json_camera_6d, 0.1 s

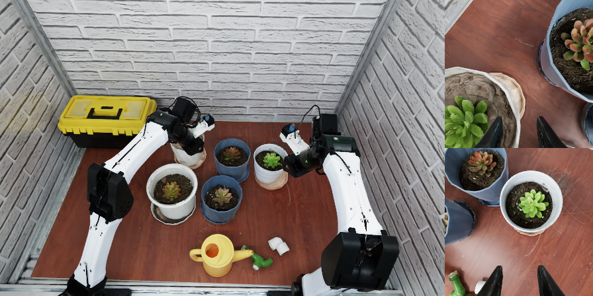R 218 55 820, -26 22 94, 87 -37 33, 39. L -94 -7 968, 33 29 90, 61 66 -43, 36. Camera 896, 1 -62 -79
{"right": {"position": [0.218, 0.055, 0.820], "rotation": [-0.420, -0.902, 0.095, 0.870, -0.370, 0.326], "gripper": 0.039}, "left": {"position": [-0.094, -0.007, 0.968], "rotation": [0.722, -0.690, -0.043, 0.610, 0.665, -0.432], "gripper": 0.036}}

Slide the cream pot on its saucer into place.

{"right": {"position": [0.218, 0.055, 0.819], "rotation": [-0.420, -0.903, 0.095, 0.870, -0.370, 0.326], "gripper": 0.040}, "left": {"position": [-0.094, 0.002, 0.984], "rotation": [0.720, -0.694, -0.018, 0.624, 0.658, -0.422], "gripper": 0.028}}
